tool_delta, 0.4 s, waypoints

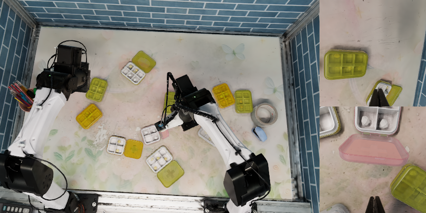R 75 872 148, -20 98 -10, -43 0 90, 1. L -280 805 312, -5 90 44, 12 -43 89, 1. Camera 948, 0 97 23, 100 0 0

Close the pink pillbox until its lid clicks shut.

R502506514501515496501 L500500500500500500501
